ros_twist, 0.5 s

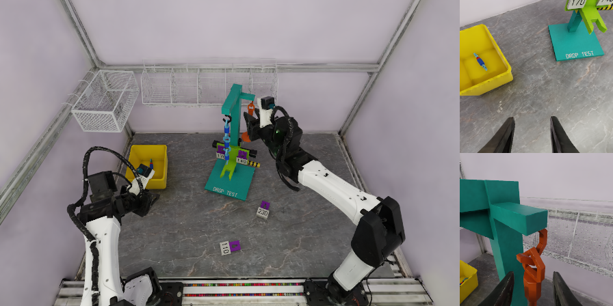R 478 -28 380, 89 45 2, 45 -90 -1, 41. L 267 315 204, 64 -31 -71, -45 -90 -1, 40. Camera -102 56 877, 63 -1 -77, -1 -100 1

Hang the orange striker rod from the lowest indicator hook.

right_twist: {linear: {x: 0.000, y: 0.000, z: -0.002}, angular: {x: 0.00, y: 0.01, z: 0.00}}
right_gripper: {position: 0.008}
left_twist: {linear: {x: 0.000, y: 0.000, z: 0.000}, angular: {x: 0.00, y: 0.00, z: 0.00}}
left_gripper: {position: 0.040}
